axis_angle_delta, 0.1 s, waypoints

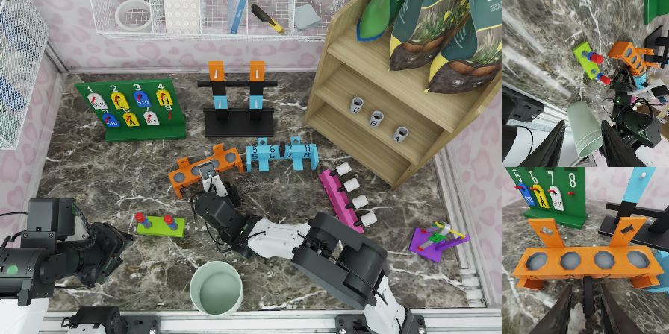R 350 98 47, 80 35 -49, 39 -92 -2, 36. L 153 250 185, 27 -32 -91, 75 -52 41, 46. Camera 21 -1 896, 40 -1 -91, 0 -100 1

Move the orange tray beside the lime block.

right position: 0.3 -0.1 -0.8; rotation: -0.80 0.57 0.19 0.9; gripper: 3.5
left position: -0.1 -0.1 0.1; rotation: -0.43 -0.36 -0.83 0.9
